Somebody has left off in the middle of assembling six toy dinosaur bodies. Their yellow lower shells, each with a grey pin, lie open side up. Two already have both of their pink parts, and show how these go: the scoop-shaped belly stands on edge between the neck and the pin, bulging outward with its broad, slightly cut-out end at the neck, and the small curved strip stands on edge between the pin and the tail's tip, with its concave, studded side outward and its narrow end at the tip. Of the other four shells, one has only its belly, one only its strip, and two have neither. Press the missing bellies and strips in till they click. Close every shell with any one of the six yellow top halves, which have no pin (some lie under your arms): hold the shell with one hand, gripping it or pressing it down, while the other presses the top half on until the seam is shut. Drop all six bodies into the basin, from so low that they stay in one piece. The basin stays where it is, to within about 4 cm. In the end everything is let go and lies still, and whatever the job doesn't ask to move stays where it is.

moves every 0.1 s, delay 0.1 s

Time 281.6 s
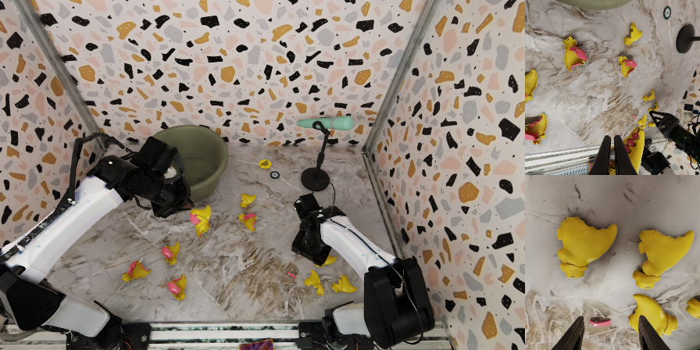C549 R542707344502599513583505445049 L454657361541586530582451531003

R528501506509518490500 L473487566511509504498
R517500509507511492500 L479512577509509506498
R510499509506507494500 L486530582508510506498
R508499508505505495500 L490534586511510505498
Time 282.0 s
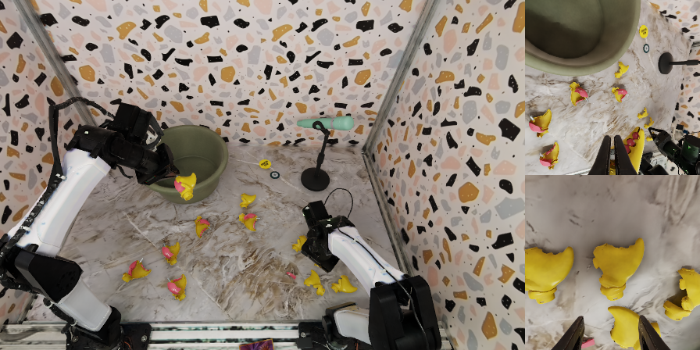C549 R549708343511598517574503433049 L445647378540583540583449523003

R507499507504504495500 L492533588513509504498
R507499507504504495500 L493531590514508504498
R506499506503503496500 L494530593516507504498
R504500504502502497500 L494530595518506504498
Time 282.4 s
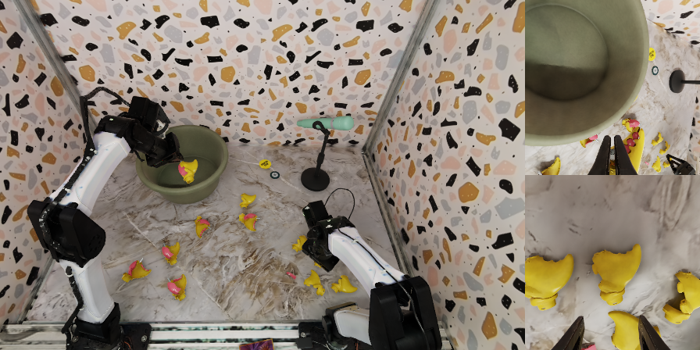C549 R550707344514597519572503431049 L441661407537582544588454514003

R502501502 L498540585516504503498
L502550575513503502498
L508566554508502501498
L511575541505501501498
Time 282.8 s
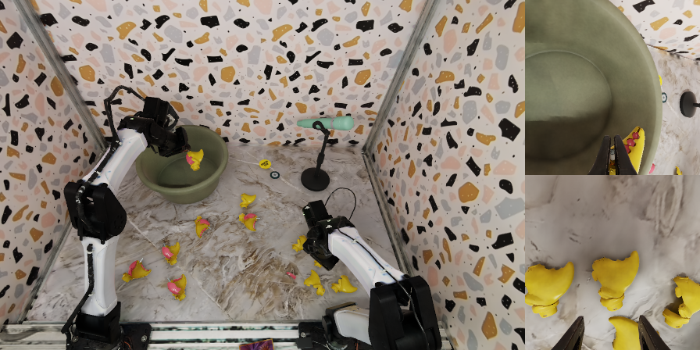C549 R551707345517596521571503429049 L441675431536578551589455506003

L512572529503501501498
L511567524502501501498
L511555520
L509545515501501500498
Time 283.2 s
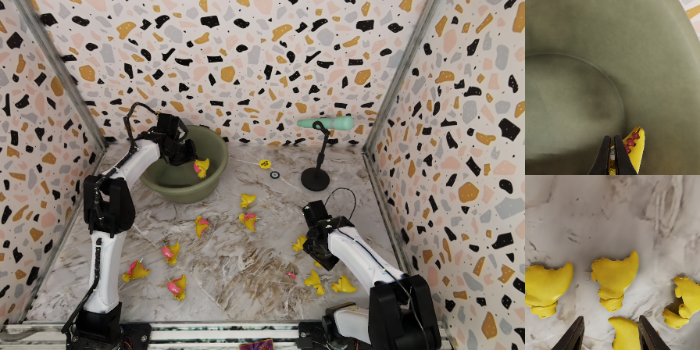C549 R551707345517596521571503429049 L443694438536578551589455505003

L506534510
L503527507
L502521505
L502520503
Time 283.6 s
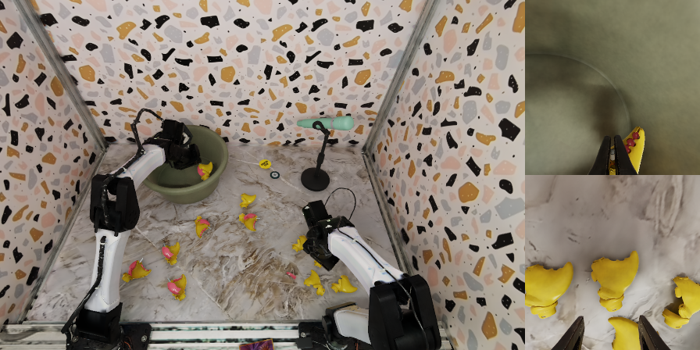C549 R551707345517596521571503429049 L445700440536578551589455504003

L501520502
L501521501
L501521500
L501521500
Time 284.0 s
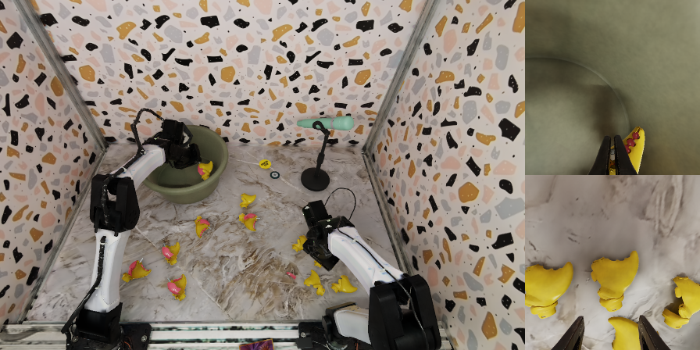C549 R551707345517596521571503429049 L445700441537577552589455504003

L501520500
L501514500
L501505501
L500498501
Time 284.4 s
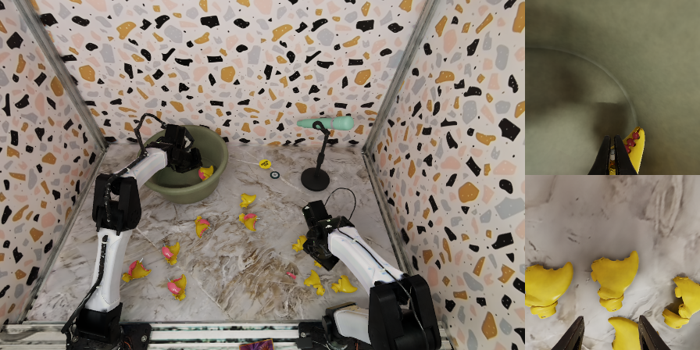C549 R551707345517596521571503429049 L445706441536578550589456505003

L500496501
L500497500
L499497500
L499497500
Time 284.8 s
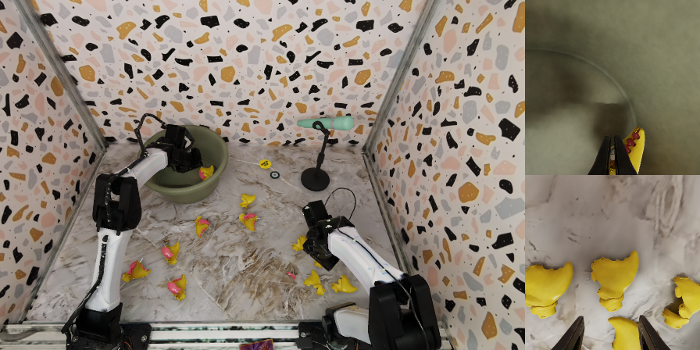C549 R551707345517596520571503429049 L445706441536578551589455504003

L500497499
L499497499
L500497499
L500498499
L499498499
L500498499500500501514
L500497500500500501512
L500497500500500500509
L500497500
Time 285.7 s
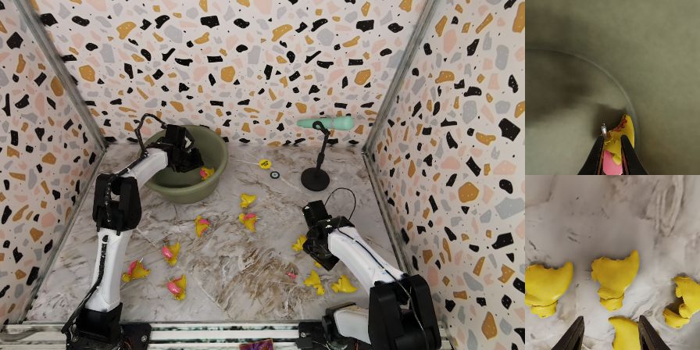C549 R551707345517596520571503429049 L445706441536578551590456505015

L500497500
L500496500
R498504503501499501500 L499494497499501500500
R496509507502498501500 L498491493498501500500
R496517505502497501500 L496480488497501501500
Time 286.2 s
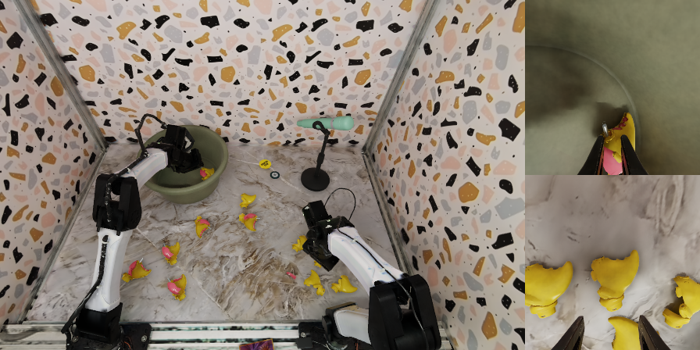C549 R551708345516597520571503429049 L445707440536579549590456505015

R497522505501497501500 L495467486498501500500
R498521504 L491446482499502500500
R499518505502499501500 L489429480500502500500
R499511506502499501500 L486414479503503500500
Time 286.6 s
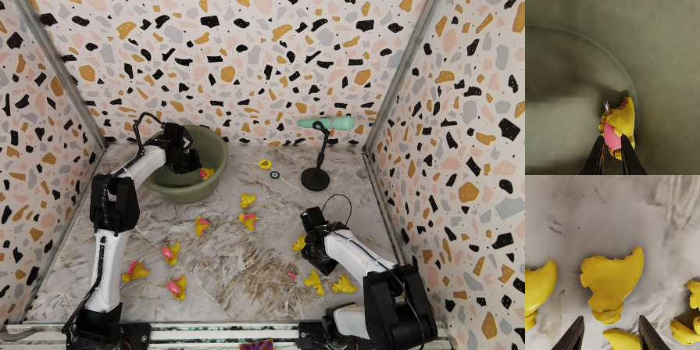C549 R551716343516597517572500431049 L444702435535583545590458508015

R500507506 L481409477504503501500
R500502506 L476428461501506504508
R500501505 L474449447496508506508
R500500505 L474481425489512509505
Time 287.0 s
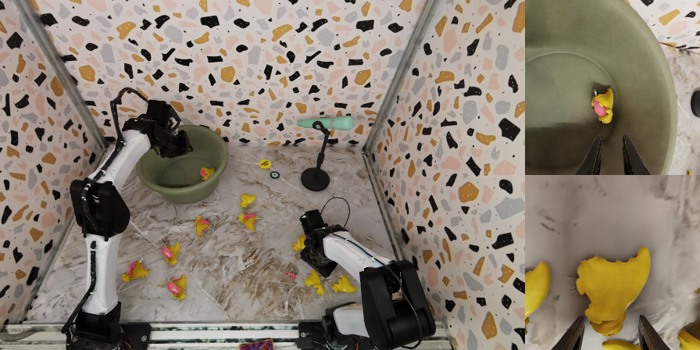C549 R551718343516597518573501431049 L439675429534580549591459503020

R500499505 L474503413484514511500
R500499504 L473517406481517511500
R500499503 L473517408481518510500
R500499503 L472514410482518508500
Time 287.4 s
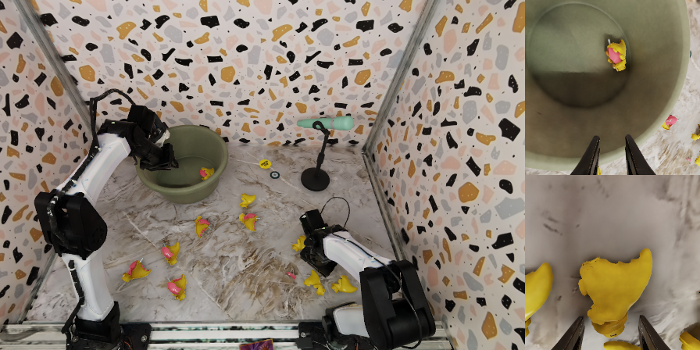C549 R551718344515597518573501432049 L431673402531589533595469497023

R500500503 L472513409482519506500
L473514408482521505500
L473516408481522503500
L474521411480524501500
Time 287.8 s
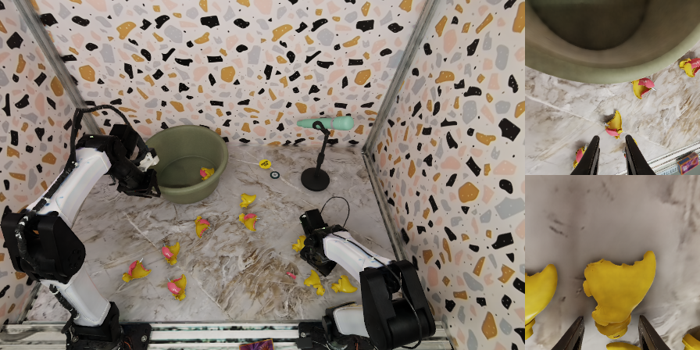C549 R550718345515597519573502432049 L422676375527595513596475485023

L474526414479525499500
L475540428477526495500
L476551439475526492500
L482560464473524489500
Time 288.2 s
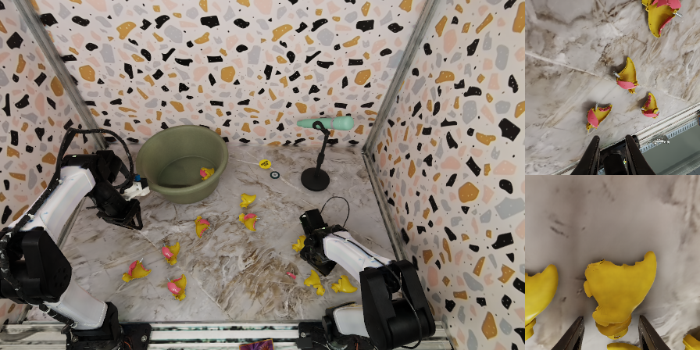C549 R550718345515597520573502432049 L412685352527596491591471471023

L489566483472521487500
L495555498477516489500
L497540503483511491500
L498517502491507494500
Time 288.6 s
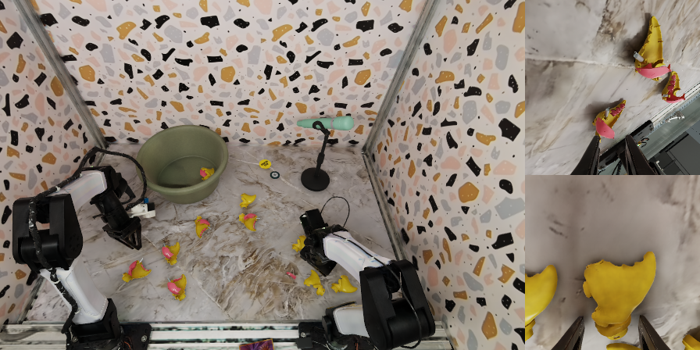C549 R551718345515597519573502432049 L408704348532587462582454465023

L499504500495504496500
L500500492494502497500
L500499489493501498500
L500499489493500498500
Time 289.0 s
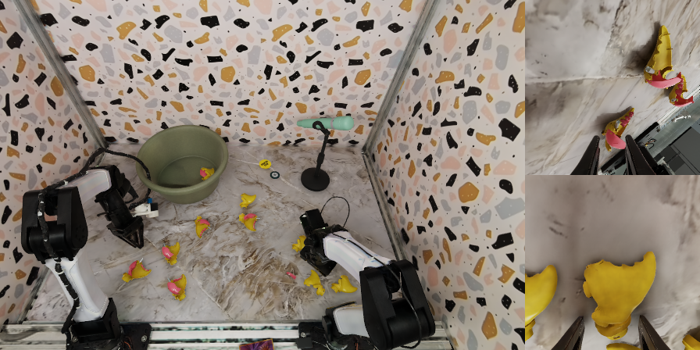C549 R551718345515597519573502432049 L408707351532586460579453461023

L500499489493500498500
L500499489493500498500
L500500491493500498500
L501499493495500499500
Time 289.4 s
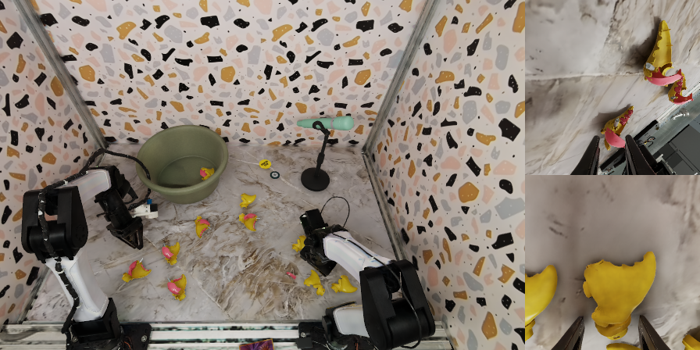C549 R551718345515597519573502432049 L408707350533585458578451462023

L501499496
L501498498
hold
hold
